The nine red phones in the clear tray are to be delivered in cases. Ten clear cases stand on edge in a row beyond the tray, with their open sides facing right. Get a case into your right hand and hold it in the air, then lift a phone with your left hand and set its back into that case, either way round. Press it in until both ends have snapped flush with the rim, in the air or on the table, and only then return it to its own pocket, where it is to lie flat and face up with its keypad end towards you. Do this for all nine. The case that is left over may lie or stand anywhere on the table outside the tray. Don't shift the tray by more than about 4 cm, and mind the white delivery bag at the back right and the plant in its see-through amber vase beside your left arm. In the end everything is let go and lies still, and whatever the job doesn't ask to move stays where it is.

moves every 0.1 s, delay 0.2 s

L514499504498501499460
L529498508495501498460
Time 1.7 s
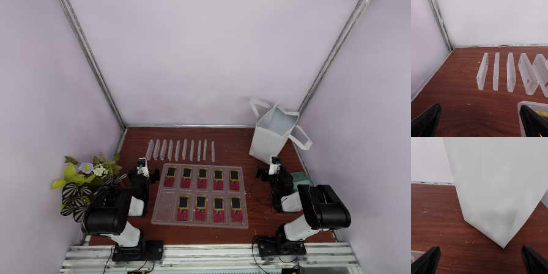C549 R585700378496524597600497505094 L427702370482523596598512516094

L540495513494502497460
L528492512496499497472
L522496510494497497481
L525501508492496498495
L533497511492498497500
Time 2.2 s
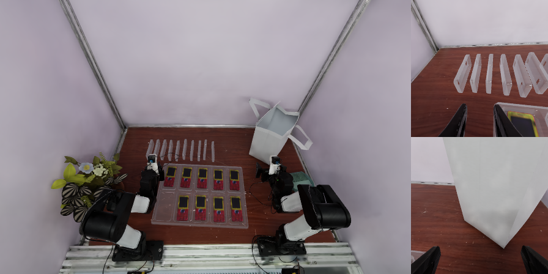C549 R585700378496524597600497505094 L439701374488528595599511509030

L526495509495498497500
L523498509493497497500
L526501508492497498500
L536499512491498497500
L527501509493498498500
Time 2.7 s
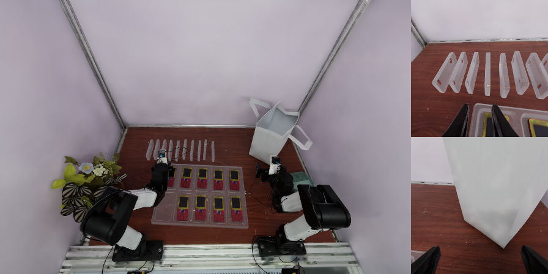C549 R585700378496524597600497505094 L452700378490535593599508507027

L525504508492497499500
L527506507491497499500
L536503511491498498500
L527500508493498498500
L525502508492498499500
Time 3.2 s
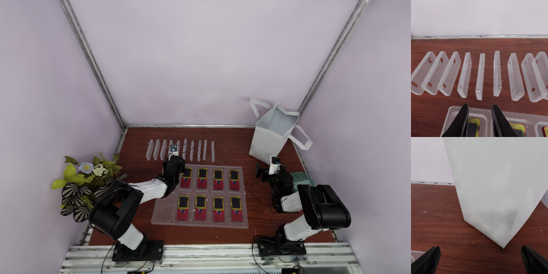C549 R585700378496524597600497505094 L466699383493543590600506505027

L527504507491498499500
L537502511491499499500
L528502507493499499500
L526502506492499499500
L527504507491498499500
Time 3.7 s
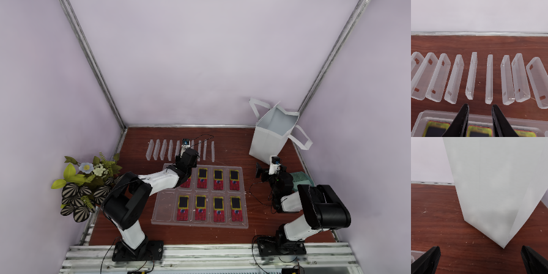C549 R585700378496524597600497505094 L481697388497550586600502502027

L537502510491499499500
L530503506493500499500
L528504505492500500500
L529506506491499500500
L538503510490500499500
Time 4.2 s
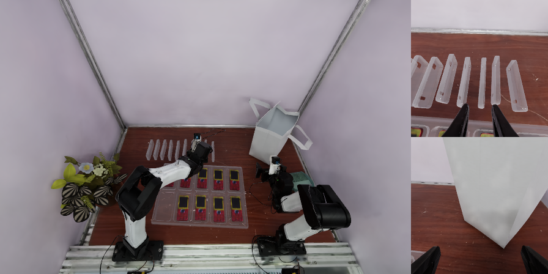C549 R585700378496524597600497505094 L494696392500557582600499500027

L531504505492501499500
L529507502490501499500
L528510503490501499500
L532509506490501499500
L527510502491501499500
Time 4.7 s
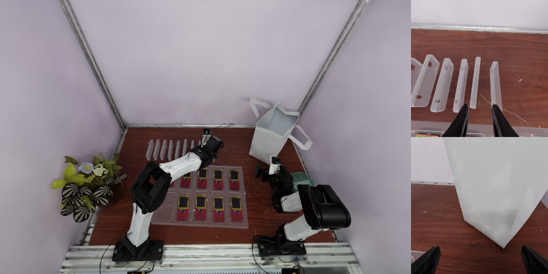C549 R585700378496524597600497505094 L507695397503563578600496499027

L515517497492501501500
L504522495492500502500
L500525496493500503500
L501523498495500502500
L501518499496500501500
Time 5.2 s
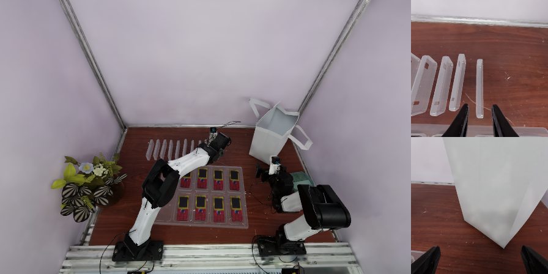C549 R585700378496524597600497505094 L515698399505569573600495498027

L501515500497499501500
L501515500497499501500
L500517500497499501500
L500516501497499501500
L500512501
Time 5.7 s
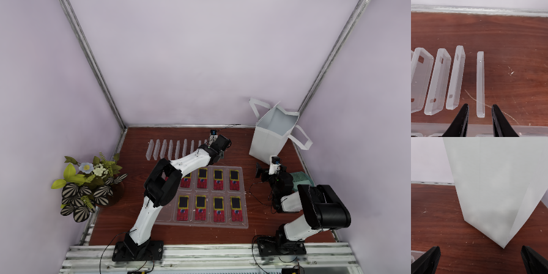C549 R585700378496524597600497505094 L515703398505571570600496498027

L500509501
L500507501
L501506501
L501506500
L501506501
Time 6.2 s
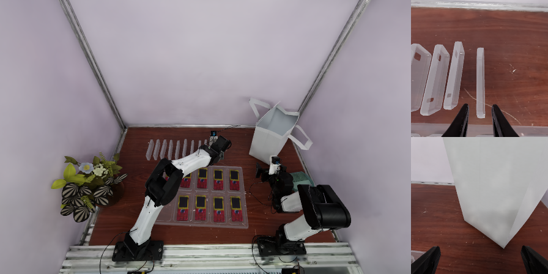C549 R585700378496524597600497505094 L516705398505572569600496497027

L500505501
hold
hold
L500497501
hold
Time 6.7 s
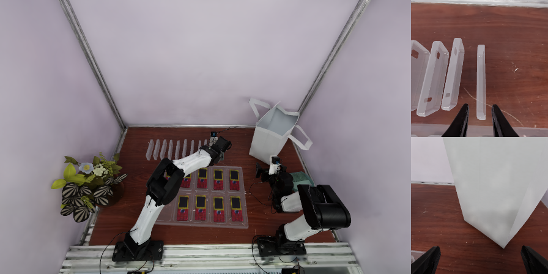C549 R585700378496524597600497505094 L516707398504573568600496498027

hold
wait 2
L501502501
L503504502499500501500
L505506503499500502500
L503505503
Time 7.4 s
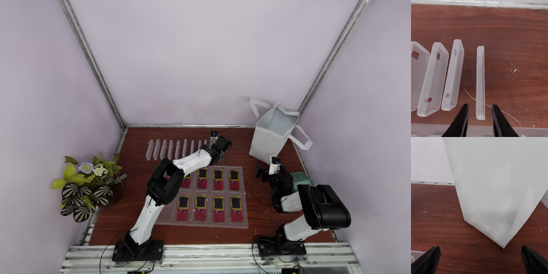C549 R585700378496524597600497505094 L516707398504573568600496498027

L500504500
L499502499
hold
hold
hold
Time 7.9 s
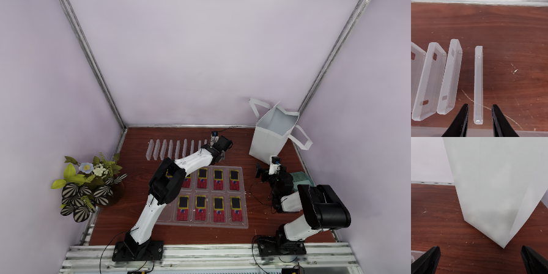C549 R585700378496524597600497505094 L517708399503574567600497498027

L499508500499500502500
L499515499498500503500
L499520498497500503500
L498515498498500503500
L499511499498500502500
L499509499
L499510499499500502500
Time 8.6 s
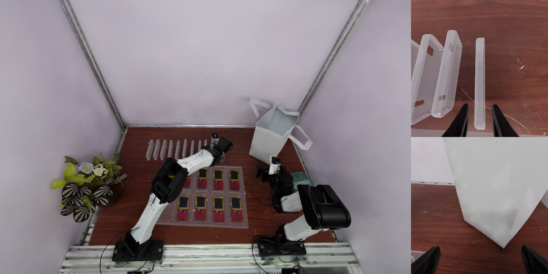C549 R585700378496524597600497505094 L516713399501576565600500498027

L499511499
L499512499498500502500
L499511499
L499509499
L500504499
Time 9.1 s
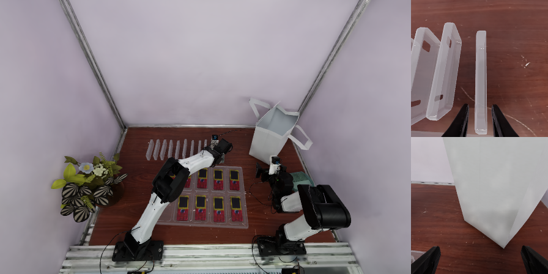C549 R585700378496524597600497505094 L516716398500577564600501498027

L500502499
L500502499
L500502499
L500502499
L500502499
L500502499
L500502499
L500502499
L500502499
L499502500
L499502500
L499502500
hold
R489498505501493496500 L499501500500500501481
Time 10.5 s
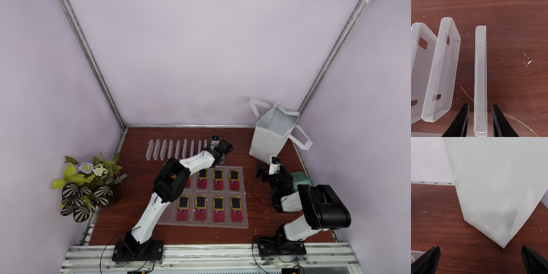C549 R585700378496524597600497505094 L516718398500577563600502498027

R477496511502487491500 L499500500500500501481
R472495514503484489500 L500485501502500498491
R470492515504483489500 L501470501504500496500
R470492513504483489500 L501455502506500494500
R478494509503487492500 L501456502506500494500
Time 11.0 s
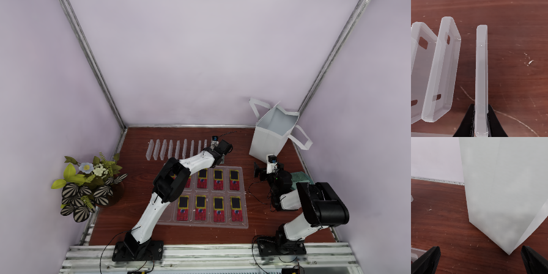C549 R581700380489523597599491514094 L516718398500577563600502498012

R476496508503486491500 L501443502509500492504
R473498508503485490500 L500435501510500491500
R472498508503484490500 L499435501510500490500
R467496509505482489500 L492439496509507492500
R464496508506480487500 L484447491507514494500
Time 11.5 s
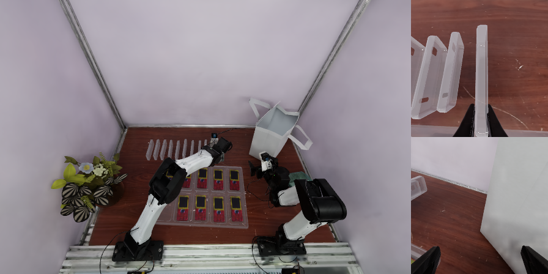C549 R572698383475520595594480529094 L516709398503574567600498498012

R459496508508478486500 L476459483504522497500
R458495507509477485500 L473463484504526498500
R458495505510476486500 L471466484505528498500
R458494503511476486500 L475468482505531498500
R458495501512476486500 L478469479505532497500
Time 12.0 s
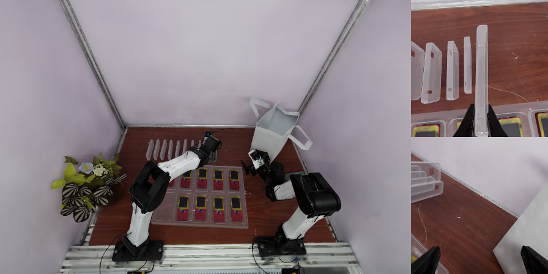C549 R560697386456518588580464547094 L506700391514574566598497482012

R458496499512476486500 L479469478505533497500
R459497497513477487500 L478470477505534497500
R460497496513477488500 L478471476505534498500
R461499494513477488500 L477473474505535499500
R461497494514477489500 L476477469504535499500
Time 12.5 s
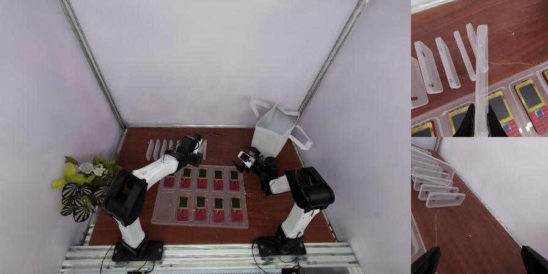C549 R547695386436514576558445559094 L492697383533575557588497453012

R462498492515477489500 L475480466503536500500
R462500490515477490500 L475482463502536500500
R463502488515477490500 L475482462501536500500
R464502488516478491500 L475482460501536499500
R465501487516478492500 L475480460501536499500
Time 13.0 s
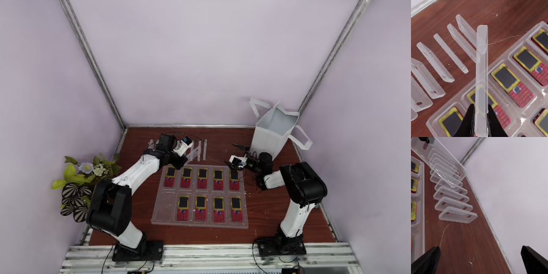C549 R534694384420509559535427559094 L478694376548576543568499427012

R467502485516478493500 L476475461503536498500
R468501484517478494500 L476473462503536497500
R469501483518478494500 L476477460502536496500
R470502482518478495500 L487482467501527495500
R470502482519478496500 L499487474500519494500
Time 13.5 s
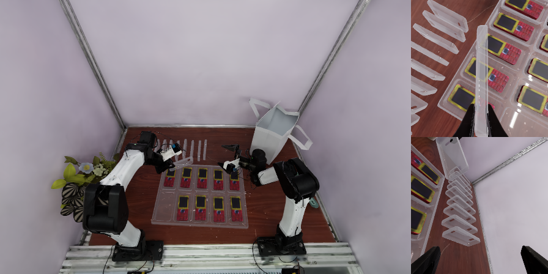C549 R523693380408506538514414549094 L464691366556580524539500408013

R472503481518478497500 L508487481500512493500
R473503480518478497500 L509486488500508493500
R475503479519478498500 L509486492500505493500
R476503478519479499500 L508485494501504493500
R476506477518479500500 L507487496501502494500
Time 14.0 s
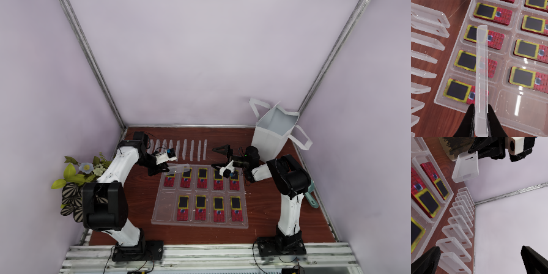C549 R513693375401503515501404528094 L461691360558580513522500402012

R475506477517479501500 L505490498501501495500
R474502481513482501500 L503492499501500497500
R475499485509486501500 L501494500
R478498488505490501500 L500496500
R482502491502493500500 L499497500
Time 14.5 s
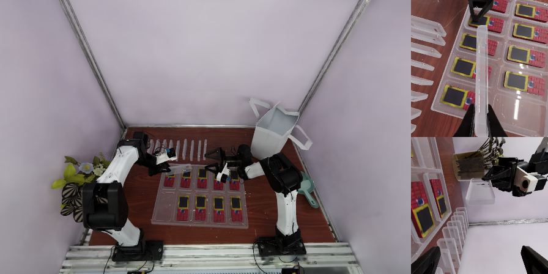C549 R504693368400501492499400507094 L463688359563577511519498402012

R485505494499494500500 L499498500
R487505496499495499500
R488503497499496500500
R488502496499496499500 L499501501
R488504496498496499500 L499502501
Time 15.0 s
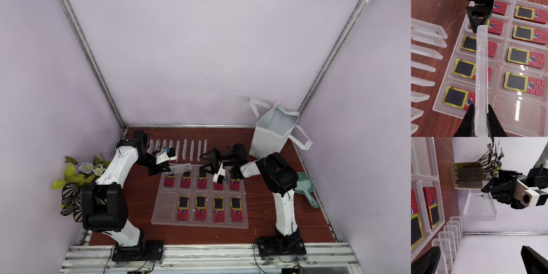C549 R499691366401499484501400501094 L464687359564576512519500402012

R488504497498496499500 L499502501
R491506498497497499500 L499501501
R494507498497498498500 L499501501
R496507499496499498500 L499501501
R496506499497499498500 L499502501
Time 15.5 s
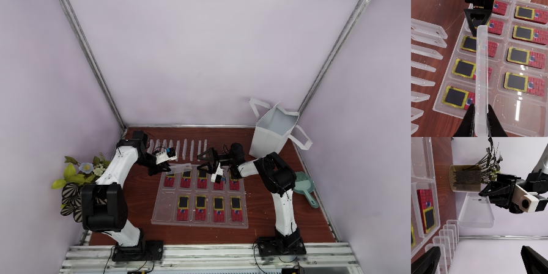C549 R496690365402499481502400499094 L464687359564576512519500402012

R496506499497499498500 L499501500
R496506499497499498500
R496505499497499499500
R497504500
R499504500
hold
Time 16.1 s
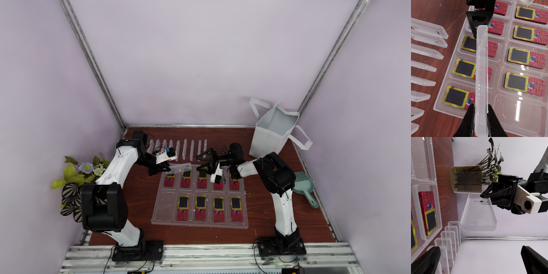C549 R495691364402499481501400501094 L463687359564576512519500402012

hold
hold
R491499498
R483498495501499500500
R477499493
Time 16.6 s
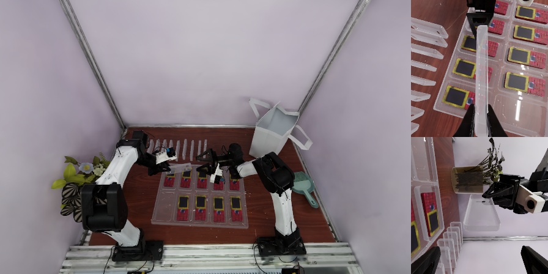C549 R495692364402500480500400503094 L463687359563576512519500402012

R478500495
R483503498501501499500
R490504502
R492503503
R492503502
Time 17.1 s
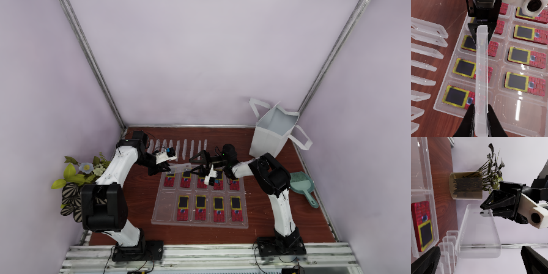C549 R487691360403499476500400502094 L463687359563576512519500402012

R491503501
R490503500
R490502501502501500500
R491502501
R494501502
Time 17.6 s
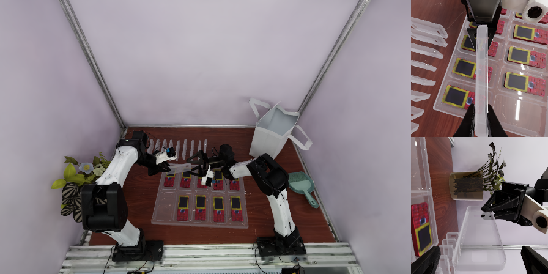C549 R484691360403500477500400502094 L463687359563576512519500402012

R497502502
R499502503
R499502503
R499502503
R499502503
R499501502
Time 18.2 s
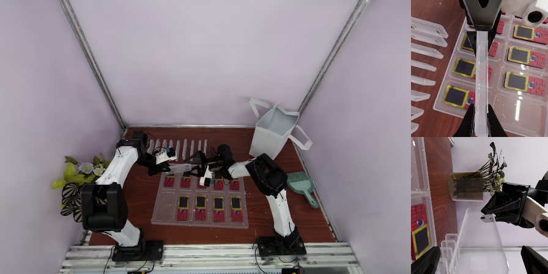C549 R482691359403500476500400501094 L463687359563576512519500402012

hold
hold
hold
hold
hold
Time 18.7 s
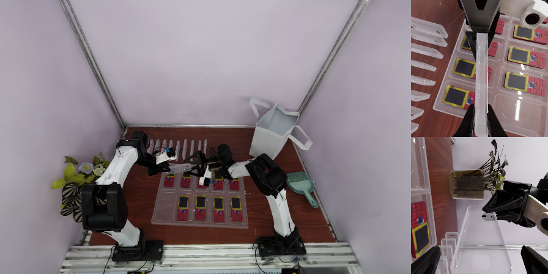C549 R482692360402500478500400500094 L463687359563576512519500402012

R500499500500499500460
R500500500500500500460
R500500499500500500460
R501500499500499500460
R501500499500500500460
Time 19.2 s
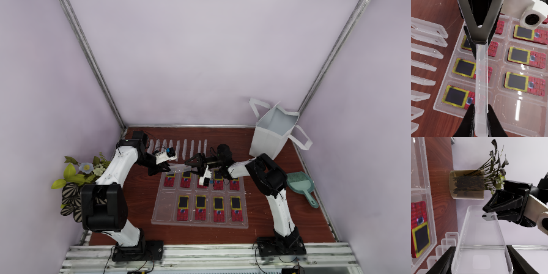C549 R482692360402500478499400500055 L463687359563576512519500402012

R501500499500500500460
R501500499500500500460
L500501500500500500540
L500500500500500500540
L500500500500500500534
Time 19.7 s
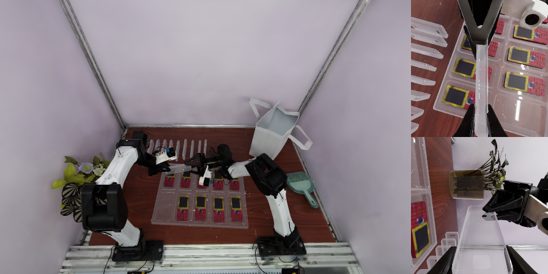C549 R482692360402500478499400500054 L463687359563576512519500402020

L500500501500500500511
L500500501500500500506
hold
hold
hold
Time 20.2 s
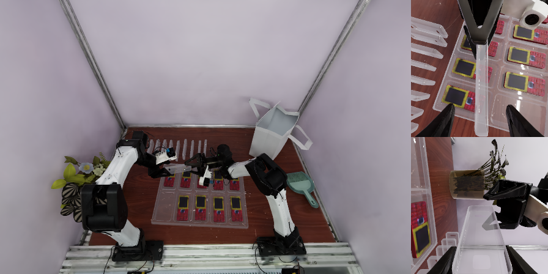C549 R482692360402501478499400501054 L463687359563576512519500402062

R515498504
R529498508499501500490
R541496511
R548490515496503500490
R548482514495504501490
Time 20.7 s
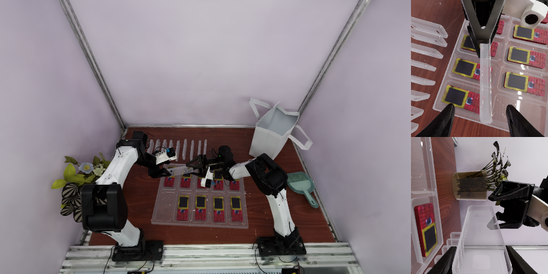C549 R486695360402502478497400503054 L463687359563576512519500402062

R546480510493504501490
R545482507490505500490 L502503495499495499500
R545485506487506499490 L505506489498489498500
R540486505487506499490 L506507486498486498500
R533484505484505499490 L509505485499482497500
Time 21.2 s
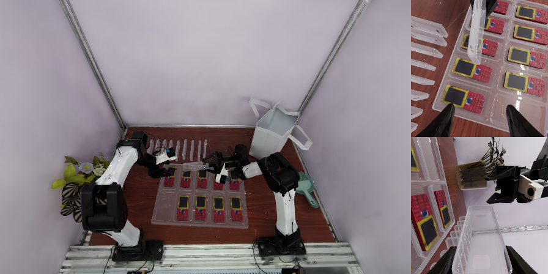C549 R505695366401502486496401514054 L463688358563576513522498402062

R526482505481504499490 L510505487499479497500
R519480504477502499490 L512509485498476496500
R514480504474502499490 L511509487498474496500
R510481504472501499490 L511508489499473496500
R509481505470502499490 L510508490499472496500
